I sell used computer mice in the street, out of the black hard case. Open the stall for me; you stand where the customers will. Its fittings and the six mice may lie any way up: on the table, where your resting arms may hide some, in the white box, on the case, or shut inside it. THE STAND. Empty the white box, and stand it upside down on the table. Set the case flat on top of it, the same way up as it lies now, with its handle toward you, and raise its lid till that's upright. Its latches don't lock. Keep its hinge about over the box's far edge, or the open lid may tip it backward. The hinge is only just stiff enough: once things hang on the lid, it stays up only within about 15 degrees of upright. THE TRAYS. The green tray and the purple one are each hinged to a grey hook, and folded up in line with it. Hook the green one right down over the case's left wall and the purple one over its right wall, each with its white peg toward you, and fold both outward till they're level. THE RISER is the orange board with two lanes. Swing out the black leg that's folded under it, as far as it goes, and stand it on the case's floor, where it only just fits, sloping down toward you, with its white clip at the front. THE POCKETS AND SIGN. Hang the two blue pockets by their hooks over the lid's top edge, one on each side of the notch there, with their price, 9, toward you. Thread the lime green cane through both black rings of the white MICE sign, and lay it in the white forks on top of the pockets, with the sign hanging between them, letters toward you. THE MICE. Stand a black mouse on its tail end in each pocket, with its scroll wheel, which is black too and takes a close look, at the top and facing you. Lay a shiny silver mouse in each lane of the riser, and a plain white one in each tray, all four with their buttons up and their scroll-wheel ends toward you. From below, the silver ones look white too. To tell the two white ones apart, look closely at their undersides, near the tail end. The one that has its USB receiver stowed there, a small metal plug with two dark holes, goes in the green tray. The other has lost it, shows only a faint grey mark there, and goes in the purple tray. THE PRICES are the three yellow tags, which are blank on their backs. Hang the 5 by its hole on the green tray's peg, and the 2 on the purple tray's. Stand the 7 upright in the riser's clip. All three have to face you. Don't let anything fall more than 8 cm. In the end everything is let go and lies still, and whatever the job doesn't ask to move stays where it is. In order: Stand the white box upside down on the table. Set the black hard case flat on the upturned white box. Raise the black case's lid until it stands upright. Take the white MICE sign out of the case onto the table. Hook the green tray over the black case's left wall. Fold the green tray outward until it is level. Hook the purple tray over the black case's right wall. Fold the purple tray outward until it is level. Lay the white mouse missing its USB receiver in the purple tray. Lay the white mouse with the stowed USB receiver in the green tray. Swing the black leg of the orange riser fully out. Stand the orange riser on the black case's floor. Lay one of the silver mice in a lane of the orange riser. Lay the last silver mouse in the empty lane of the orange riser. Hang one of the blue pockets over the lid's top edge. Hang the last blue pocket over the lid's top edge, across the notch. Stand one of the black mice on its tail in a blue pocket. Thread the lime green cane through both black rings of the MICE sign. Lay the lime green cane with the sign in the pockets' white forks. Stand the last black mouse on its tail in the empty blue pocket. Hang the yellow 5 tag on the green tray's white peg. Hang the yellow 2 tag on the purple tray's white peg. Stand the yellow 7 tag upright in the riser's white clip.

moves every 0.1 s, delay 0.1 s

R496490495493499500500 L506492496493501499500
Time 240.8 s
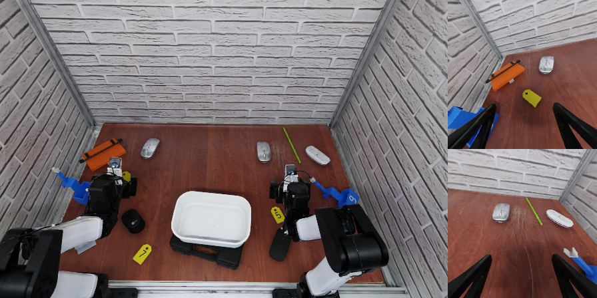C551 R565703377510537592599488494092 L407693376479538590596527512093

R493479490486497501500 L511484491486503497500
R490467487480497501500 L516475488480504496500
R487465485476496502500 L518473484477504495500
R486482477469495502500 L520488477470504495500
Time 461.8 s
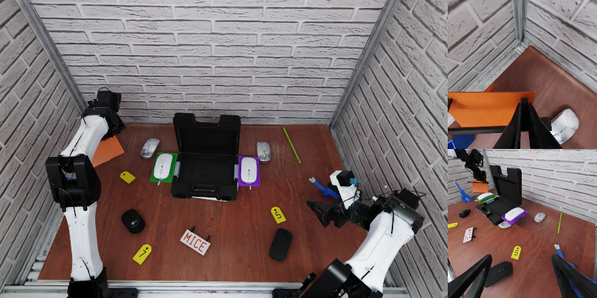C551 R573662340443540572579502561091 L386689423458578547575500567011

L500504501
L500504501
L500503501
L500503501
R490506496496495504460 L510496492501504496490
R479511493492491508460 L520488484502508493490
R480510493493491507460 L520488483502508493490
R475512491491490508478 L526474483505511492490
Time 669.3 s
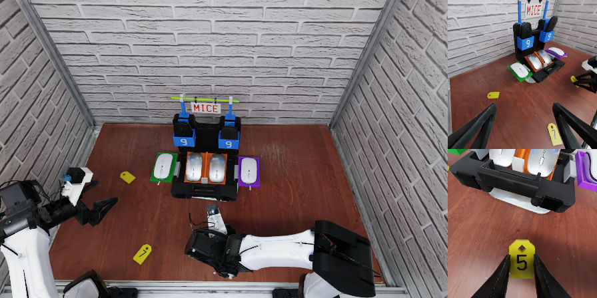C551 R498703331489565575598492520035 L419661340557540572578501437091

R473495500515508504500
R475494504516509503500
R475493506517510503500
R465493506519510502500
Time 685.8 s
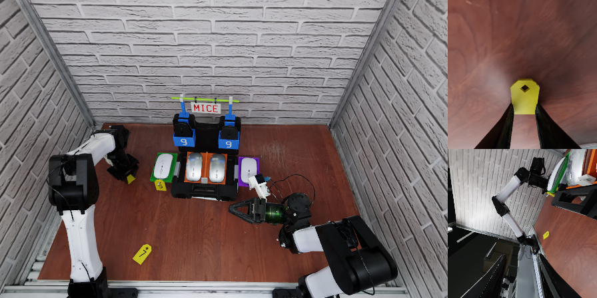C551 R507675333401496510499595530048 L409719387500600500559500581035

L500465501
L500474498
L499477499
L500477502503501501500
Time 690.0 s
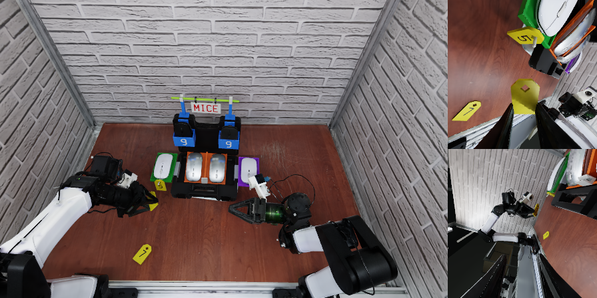C551 R507675333401496510499595530048 L448688342563575521567434533035

L542477481514514477500
L542476484515514476500
L542475486515514475500
L541475489515514475500
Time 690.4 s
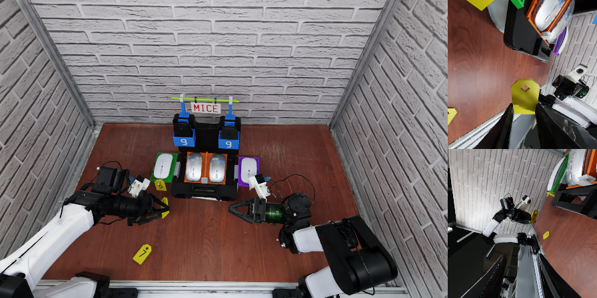C551 R507675333401496510499595530048 L459685335577561518559421516035

L541474491515514475500
L541473493515515475500
L541472494516515474500
L540472496516515474500
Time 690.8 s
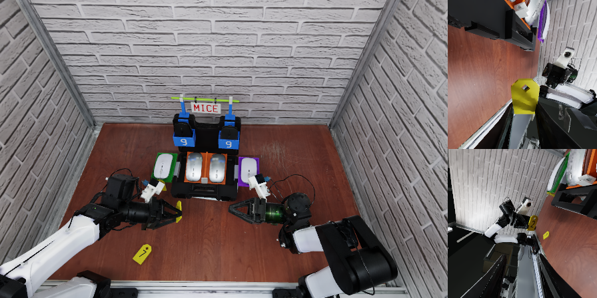C551 R507675333401496510499595530048 L471683331589545513545411501035

L539475496516515474500
L528475498514511480500
L525473498515511480500
L523472497515510481500
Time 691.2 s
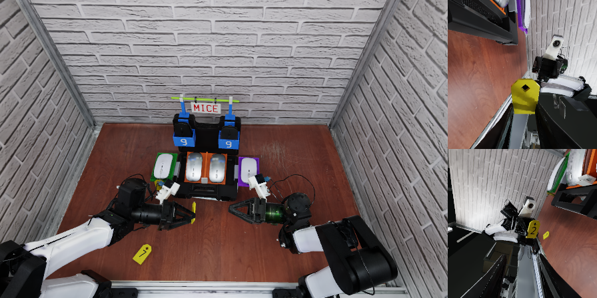C551 R507675333401496510499595530048 L481682330596528506529405489035

L523478495513511482500
L515481494510509486500
L512479495510508487500
L510479494510508488500
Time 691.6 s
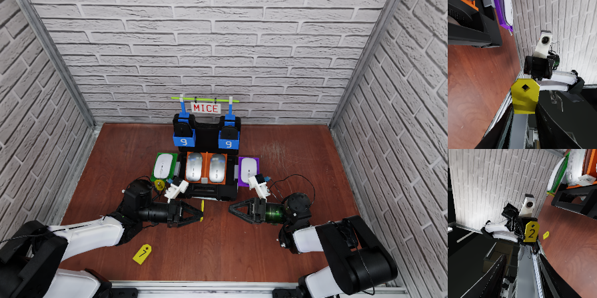C551 R507675333401496510499595530048 L487680330599517501517403480035

L511484493509508489500
L510486493508508489500
L509485493508507489500
L509485493508507490500
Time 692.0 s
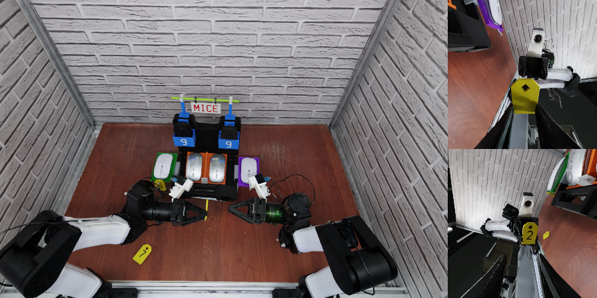C551 R507675333401496510499595530048 L491679330599511497510403476035

L508484493508507490500
L505485493507506492500
L502485495506505493500
L500485495506504494500
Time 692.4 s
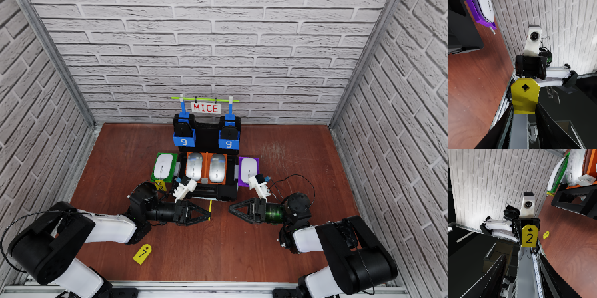C551 R507675333401496510499595530048 L493679329600506494504404473035

L500487495505504495500
L500489495504503496500
L500490495504503497500
L500492496503503497500
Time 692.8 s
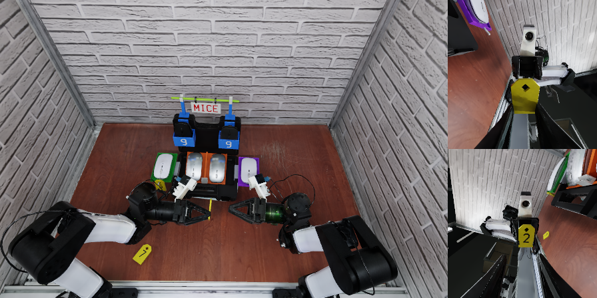C551 R507675333401496510499595530048 L493677329600504493502404471035

L500494497503502498500
L500495498
L500497500
hold
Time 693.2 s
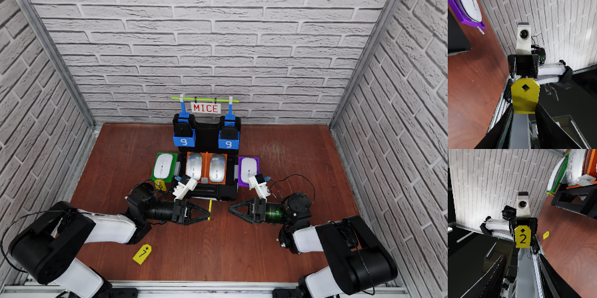C551 R507675333401496510499595530048 L493676328600502491499405469035

hold
R489499504500498499500
R480498507500497498500
R480498508500497498500
R480499509
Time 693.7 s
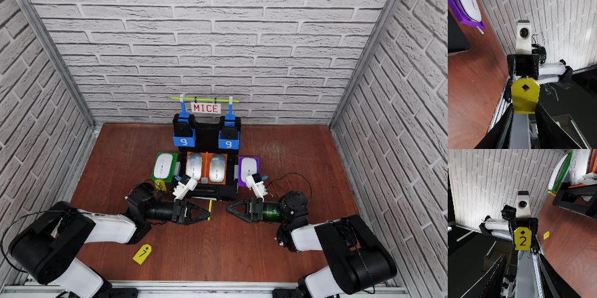C551 R504675333400496508499595531048 L493676328600502491499405468035

R483502508
R482502507499499499500
R487499506
R488498506
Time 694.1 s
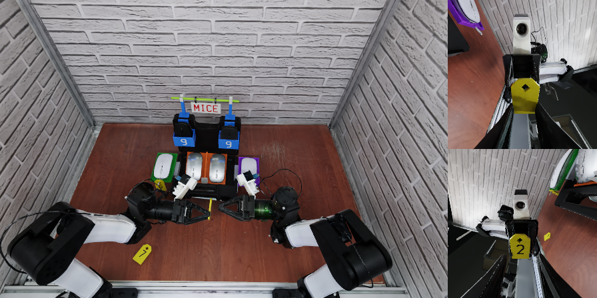C551 R499675335400498506500595530048 L493675328600502491499405468035

R489497505
R488498504
R488498505
R489498504
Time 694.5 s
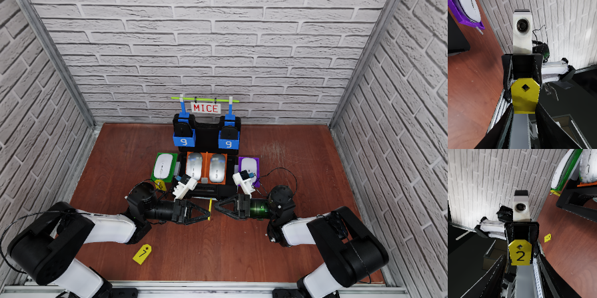C551 R496675335400498506500595530048 L493676328600502491499405468035

R489497504
R492497504
R495498504
R497498504
